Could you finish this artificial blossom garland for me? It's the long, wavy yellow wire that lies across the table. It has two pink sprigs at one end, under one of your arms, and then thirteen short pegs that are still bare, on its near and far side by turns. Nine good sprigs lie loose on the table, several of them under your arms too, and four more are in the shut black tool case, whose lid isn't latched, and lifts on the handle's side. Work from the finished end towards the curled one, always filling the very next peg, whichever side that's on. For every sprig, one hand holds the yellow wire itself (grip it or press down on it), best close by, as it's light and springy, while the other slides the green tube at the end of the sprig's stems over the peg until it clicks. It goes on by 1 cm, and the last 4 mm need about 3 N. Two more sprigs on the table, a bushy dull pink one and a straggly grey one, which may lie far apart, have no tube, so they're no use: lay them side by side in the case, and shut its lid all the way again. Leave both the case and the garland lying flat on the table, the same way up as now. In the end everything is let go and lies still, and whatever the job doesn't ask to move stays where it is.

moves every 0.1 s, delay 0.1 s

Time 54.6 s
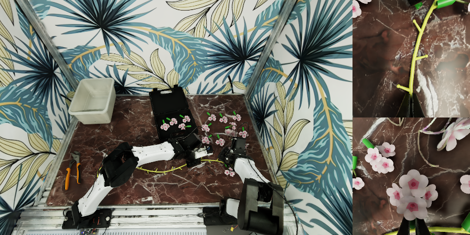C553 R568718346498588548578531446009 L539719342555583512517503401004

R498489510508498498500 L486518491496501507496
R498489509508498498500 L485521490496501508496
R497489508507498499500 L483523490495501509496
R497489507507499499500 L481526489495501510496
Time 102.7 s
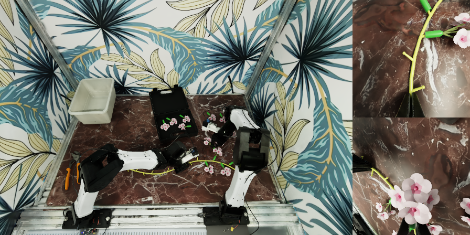C553 R552706354458589483564542564009 L524719339558577524535503406004

R484490512505529509500 L489531490495501507496
R484490514506529510500 L489531490494501507496
R484492515507529510500 L489531490495501507496
R485493515507529510500 L489531490495501507496
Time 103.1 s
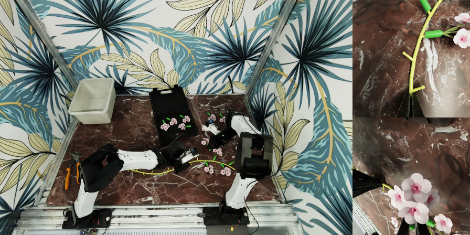C553 R547706352449586493574548547009 L524719339558577524535503406004

R486496515508529510500 L489531490495501507496
R488497517510529510500 L489531490494501507496
R488499517511528509500 L489531490495501507496
R488498520513528509500 L489531490495501507496
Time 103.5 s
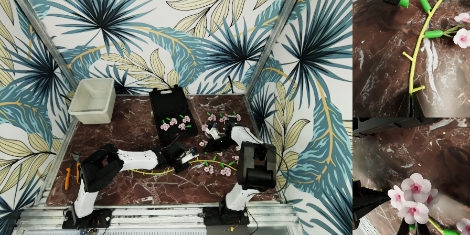C553 R541709348441580509580556521009 L524719339558577524535503406004

R488497522514528508500 L489531490495501507496
R489496524515528508500 L489531490495501507496
R493498526515523506500 L489531490494501507496
R498499528515517504500 L489531490495501507496
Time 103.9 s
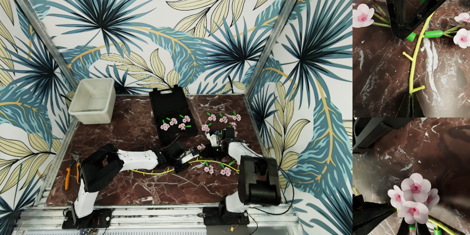C553 R535713346440576526579561503009 L524719339558577524535503406004

R502499528514512502500 L489531490495501507496
R503498526513509501500 L489531490494501507496
R503495524512506499500 L489531490495501507496
R503496519511504498500 L489531490495501507496
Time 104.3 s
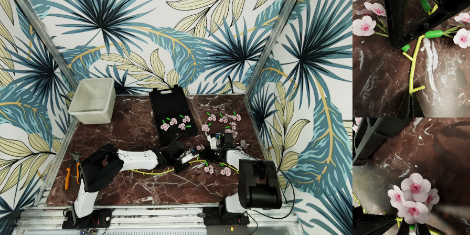C553 R534716348440572535576564498009 L524719339558577524535503406004

R503497515510503498500 L489531490495501507496
R503499511508503498500 L489531490495501507496
R503500509508502497500 L489531490495501507496
R503500507507502497500 L489531490495501507496
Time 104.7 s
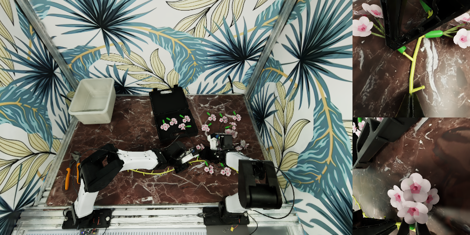C553 R534716349440570538576565499009 L524719339558577524535503406004

R503499507506501497500 L489531490495501507496
R503498507505501497500 L489531490495501507496
R503496509505501497500 L489531490495501507496
R504495510505501497500 L489531490495501507496
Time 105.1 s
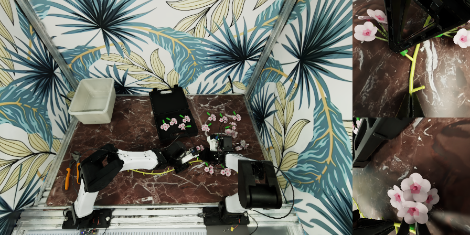C553 R533717348441571538576565499009 L524719339559577524535503406004

R504495510506501497500 L489531490495501507496
R504495510506501498500 L489531490495501507496
R503494510506501498500 L489531490495501507496
R503495508504501499500 L489531490495501507496
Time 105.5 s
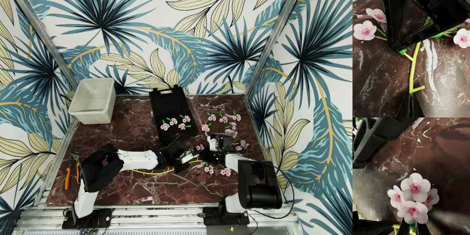C553 R534718349442571540577564499009 L524719339559577524535503406004

R502496505503500499500 L489531490495501507496
R501497503 L489531490495501507496
R501498502 L489531490495501507496
R500498502 L489531490495501507496
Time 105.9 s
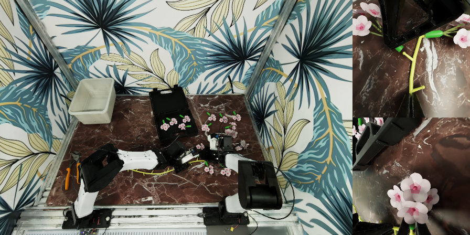C553 R534717350443570542578563501009 L524719339559577524535503406004

R500499502 L489531490495501507496
L489531490495501507496
R500499502 L489531490495501507496
L489531490495501507496
L489531490495501507496
L489531490495501507496
L489531490495501507496
L489531490495501507496
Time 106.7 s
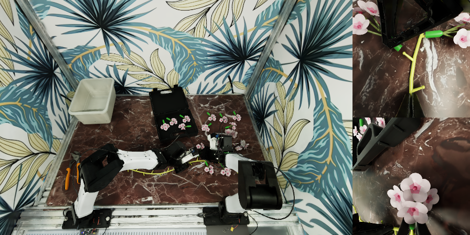C553 R534716351443570542578563502009 L524719339559577524535503406004

L489531490495501507496
L489531490495501507496
L489531490495501507496
R499501498 L489531490495501507496
R497502496 L489531490495501507496
R497502496 L489531490495501507496
R497502495 L489531490495501507496
R498503495 L489531490495501507496
R499503494 L489531490495501507496
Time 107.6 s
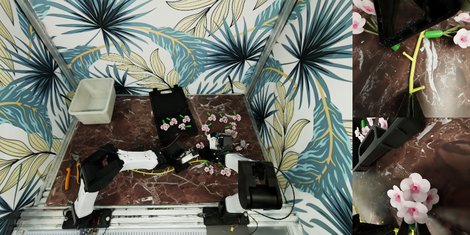C553 R534716351442570543578563503009 L524719339559577524535503406004

R499503494 L489531490495501507496
R499503494 L489531490495501507496
R499503494 L489531490495501507496
R499502496 L489531490495501507496
R499501498 L489531490495501507496
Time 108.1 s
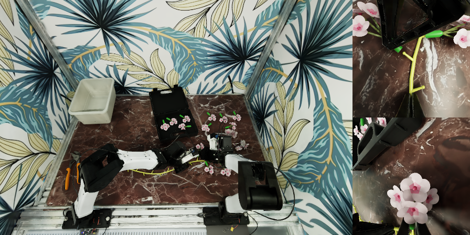C553 R534717350442570542578563502009 L524719339559577524535503406004

L489531490495501507496
L489531490495501507496
L489531490495501507496
L489531490495501507496
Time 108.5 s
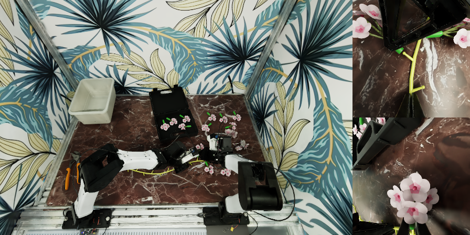C553 R534717350443570542578563501009 L524719339559577524535503406004

R500501497498500501500 L489531490495501507496
R499502494497500501500 L489531490495501507496
R499503492495500501500 L489531490495501507496
R499503492495500501500 L489531490495501507496
R499503493496500500500 L489531490495501507496
R499502495497499500500 L489531490495501507496
R499502496 L489531490495501507496
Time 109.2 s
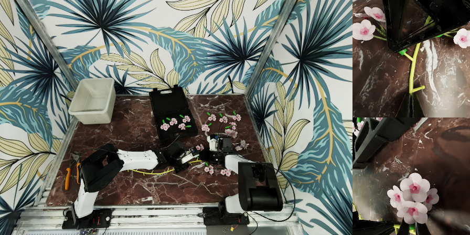C553 R533717349443571541578563500009 L524719339559577524535503406004

R500502496 L489531490495501507496
R500502497 L489531490495501507496
R500502497 L489531490495501507496
R500501497 L489531490495501507496
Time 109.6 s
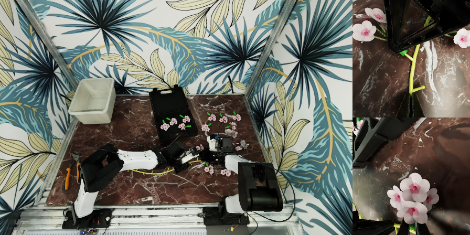C553 R533717348443571540578563499009 L524719339559577524535503406004

L489531491495501507496
L489531491495501507496
L488531491495501507496
L488531491495501507496
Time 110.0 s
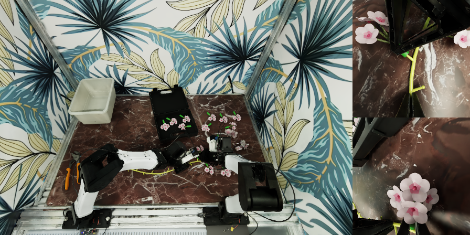C553 R533718347443572539578563499009 L524719338559577523534502406004

R500499502 L488531492495500507496
R500499502 L489531491495500507496
R499499502 L489531491495500507496
R499499502 L489531491495500507496
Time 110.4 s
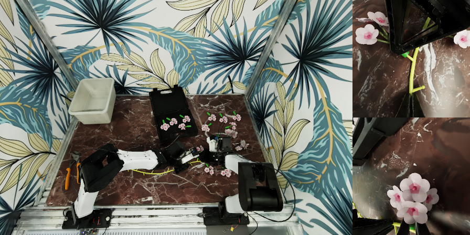C553 R533718347442572538578563499009 L524719338559577523534502406004

R499499502 L488531492496500507496
R500499502 L488531492496500507496
R500499502 L488531492496500507496
L488531492495500507496
L488531492495500507496
L488531492496500507496
R498502495503501500500 L488531492496500507496
R496504490505500500500 L488531492496500507496
R494510478502500500500 L489530495496500506496
R493513472499499500500 L489529497497499506496
R492516468495498501500 L490528498497499506496
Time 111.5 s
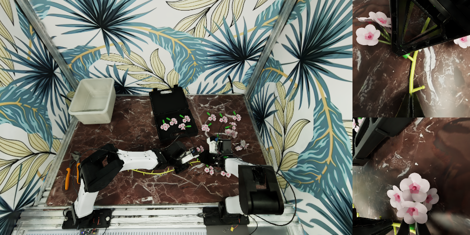C553 R533718346443570544578562503009 L524719338559577523533502406004

R492518465491497501500 L492526501499498505496
R491521461488497502500 L492524504499497504496
R490522458486496502500 L493522506500496504496
R489524455484496502500 L493522507500495504496
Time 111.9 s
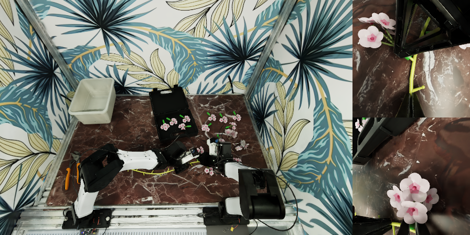C553 R533718345444568547579562506009 L524719338559577522533502406004

R489525453482496503500 L493521509501495503496
R488526450480496503500 L493520511501494503496
R488527449479495504500 L494519512502494503496
R488527449479495504500 L494519512502494503496
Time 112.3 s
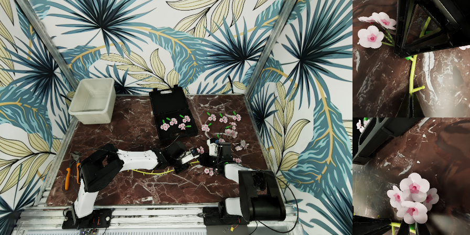C553 R533718345444567549579561507009 L524719338559577522533502405004

R488527449479495504500 L493520512502494503496
R488526449472496506500 L493519512502494503496
R488525448465496508500 L493519512502494503496
R489523448459497510500 L493519512502494503496
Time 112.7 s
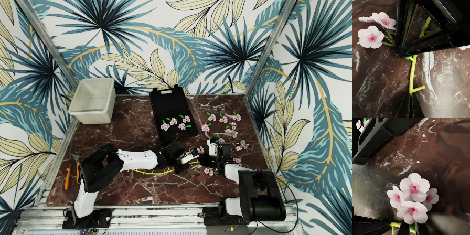C553 R533718345444569546579561505009 L524719338559577522533502405004

R489521447456498511500 L493519512502494503496
R489521447462498509500 L493520512502494503496
R489521447469498507500 L493519512502494503496
R489521447474497506500 L494519512502494503496
